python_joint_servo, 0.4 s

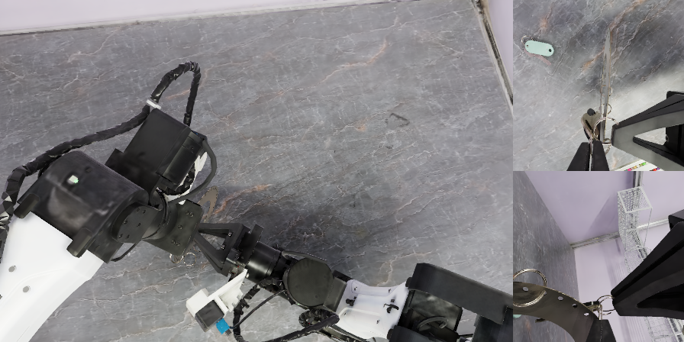R joints 58 112 31 84 0 -75, 246 83 152, 53 84 8, 17 -20 97, 2. L joints -38 93 87 -75 -2 -8, 259 110 181, 13 -7 -99, -51 -86 -1, 2. Camera 127 3 741, 33 -3 -94, -11 -99 0
right.servo_j([1.005, 1.954, 0.546, 1.470, 0.001, -1.310])
right.gripper.move(0.002)
left.servo_j([-0.665, 1.625, 1.527, -1.311, -0.027, -0.133])
left.gripper.move(0.002)

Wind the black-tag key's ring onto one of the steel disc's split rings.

right.servo_j([1.011, 1.967, 0.536, 1.425, -0.025, -1.289])
right.gripper.move(0.000)
left.servo_j([-0.658, 1.565, 1.458, -1.265, -0.022, -0.136])
left.gripper.move(0.000)
